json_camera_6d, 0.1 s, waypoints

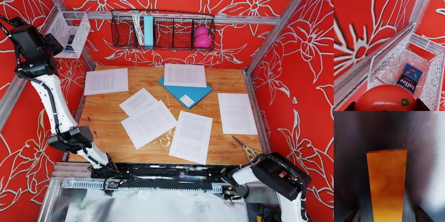R 454 523 782, 4 48 88, -24 85 -46, 60. L -494 -277 671, -45 -59 67, 83 -54 8, 64. Camera 939, 2 -47 -88
{"right": {"position": [0.454, 0.523, 0.782], "rotation": [0.969, 0.195, -0.149, -0.243, 0.854, -0.460], "gripper": 0.060}, "left": {"position": [-0.494, -0.277, 0.671], "rotation": [-0.318, -0.600, -0.734, 0.835, -0.544, 0.084], "gripper": 0.064}}

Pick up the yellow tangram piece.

{"right": {"position": [0.454, 0.523, 0.782], "rotation": [0.971, 0.197, -0.137, -0.238, 0.853, -0.465], "gripper": 0.060}, "left": {"position": [-0.490, -0.349, 0.675], "rotation": [-0.090, -0.576, -0.812, 0.936, -0.327, 0.128], "gripper": 0.052}}
